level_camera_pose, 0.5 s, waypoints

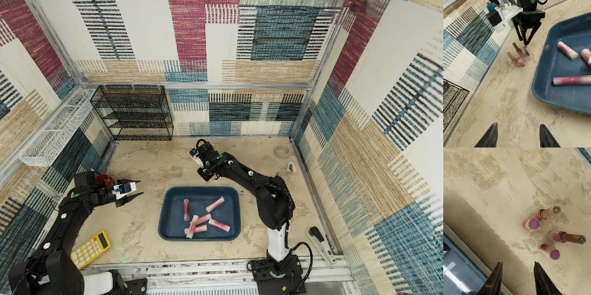R -63 773 530, -28 85 45, 67 -17 73, 35. L -328 709 399, 72 43 54, 31 50 -81, 45. Camera 911, 1 75 66, 100 -2 0
R484693383472585545567483573035 L418677350572543554531550419045

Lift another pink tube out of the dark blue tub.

R482688368470590533523473594036 L418677350572543555531550419044
